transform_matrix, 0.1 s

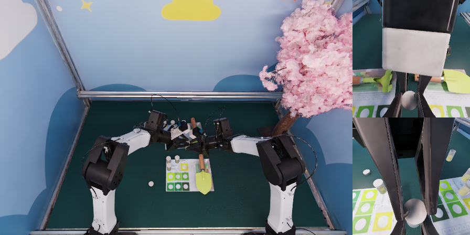R 380 -6 84, 8 91 -41, 100 -9 0, 19. L 381 7 120, 7 -88 -46, -100 -9 1, 22. Camera -129 64 895, 65 -1 -76, 0 -100 1
right matrix: 0.036 0.996 0.078 0.380 0.412 -0.086 0.907 -0.006 0.910 -0.001 -0.414 0.084; gripper: 0.019
left matrix: 0.051 -0.996 0.073 0.381 -0.461 -0.088 -0.883 0.007 0.886 0.011 -0.464 0.120; gripper: 0.022

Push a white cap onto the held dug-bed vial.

right matrix: -0.046 0.996 0.082 0.387 0.360 -0.060 0.931 -0.001 0.932 0.072 -0.356 0.111; gripper: 0.007
left matrix: 0.132 -0.989 0.070 0.376 -0.525 -0.130 -0.841 0.017 0.841 0.075 -0.536 0.089; gripper: 0.008
